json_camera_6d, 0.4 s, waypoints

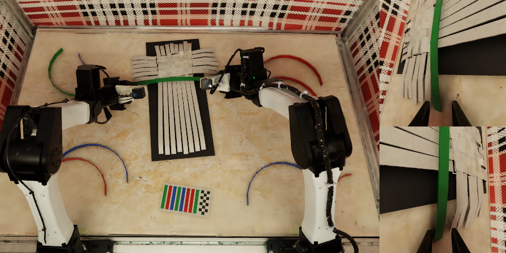R 94 -159 984, -54 -22 81, -1 -96 -27, 26. L -185 -126 967, 56 -32 76, 14 95 29, 26. Camera 859, 1 -40 -92
{"right": {"position": [0.094, -0.159, 0.984], "rotation": [-0.845, 0.158, -0.512, -0.014, -0.961, -0.274], "gripper": 0.026}, "left": {"position": [-0.185, -0.126, 0.967], "rotation": [0.815, 0.055, -0.577, 0.141, 0.947, 0.289], "gripper": 0.026}}

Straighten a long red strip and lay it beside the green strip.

{"right": {"position": [0.195, -0.162, 0.935], "rotation": [-0.816, -0.258, -0.517, 0.386, -0.909, -0.156], "gripper": 0.026}, "left": {"position": [-0.174, -0.065, 0.858], "rotation": [0.763, -0.342, -0.548, 0.473, 0.874, 0.113], "gripper": 0.026}}
